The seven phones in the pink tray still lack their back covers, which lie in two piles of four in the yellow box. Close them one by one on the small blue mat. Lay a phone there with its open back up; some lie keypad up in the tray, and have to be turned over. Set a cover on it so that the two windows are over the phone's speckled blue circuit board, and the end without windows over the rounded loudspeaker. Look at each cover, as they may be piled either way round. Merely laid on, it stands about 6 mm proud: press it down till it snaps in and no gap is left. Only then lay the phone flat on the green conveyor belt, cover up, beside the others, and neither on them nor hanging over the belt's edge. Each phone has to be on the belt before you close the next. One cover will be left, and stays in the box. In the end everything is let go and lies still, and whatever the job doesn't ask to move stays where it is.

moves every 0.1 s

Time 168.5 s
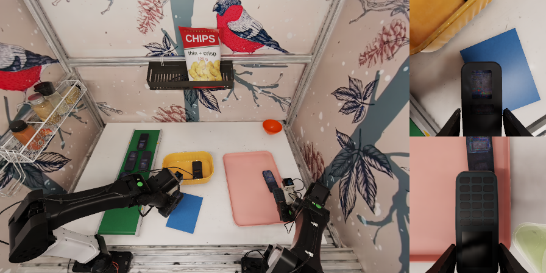C548 R579693329500588548600496507045 L463688333522593529581499441046

R502497502 L506493505503500497490
L503497503
L501499501
hold
hold
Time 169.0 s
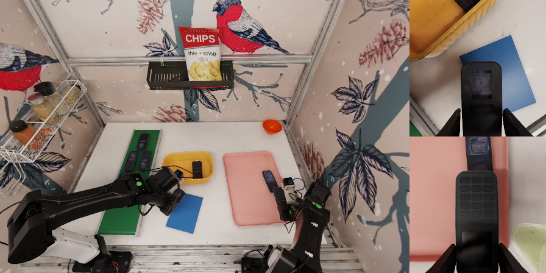C548 R579693329500587548600496507045 L464687334524592531581499441046

hold
R497498502501498499490 L497500501500499500490
R493496503503496499490 L494500501500498500490
R484492506507491498490 L491500502
R475489508509486497490 L488501502500496501490
R466488509511482497490 L485503501499496502490
R461491507512480497490 L482505499498495503490
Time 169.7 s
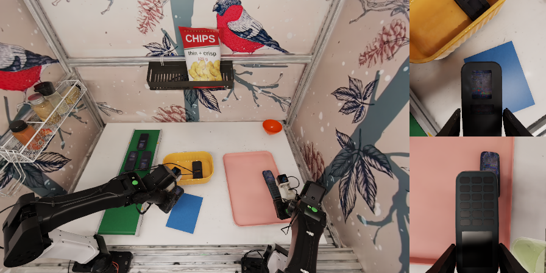C548 R573686333497581559597488520045 L463684336526591534582497443046

R460493506512480498490 L475506499497494504490
R460492507512479498490 L470508499497492504490
R461490510513479497490 L467509498496492505490
R462490511513480497490 L467509497496492505490
R463490511514480496490 L468509499496491505490
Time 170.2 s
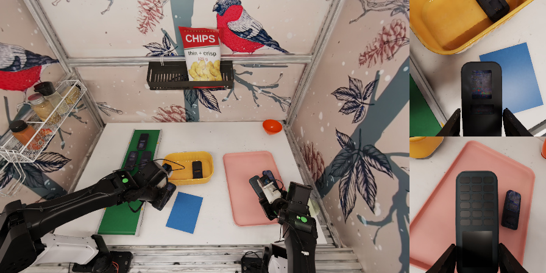C548 R557680336482569570587478544045 L455682338523590536587497451046

R464489511514481496490 L467510500496491504490
R465488512515481496490 L466510502496490504490
R467488513515481496490 L465511502496490504490
R469488513516482496490 L467510502496491504490
R468488513518482496490 L468511502495492504490
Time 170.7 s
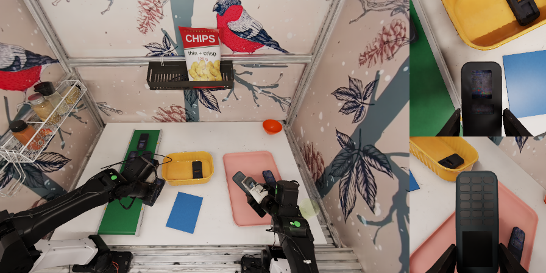C548 R543674340465557575571464560045 L444681342518590540593498464046

R468489513519482496490 L470511505495492504490
R468488513519482496490 L472512506495492503490
R470487514520482497490 L474512507496492502490
R470485514521481497490 L476512508496493502490
R470489513521481497490 L478513510496493501490
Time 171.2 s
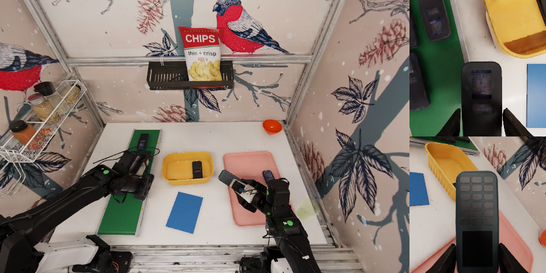C548 R531670344449543575554448567045 L433681348510590542597499477046

R469489512522480497490 L480513512496493500490
R468488511523480497490 L482514514497493500490
R469486510524480498490 L484513516497493500490
R469486509524480498490 L485511517498493499490
R470486508525481499490 L485510519499492499490
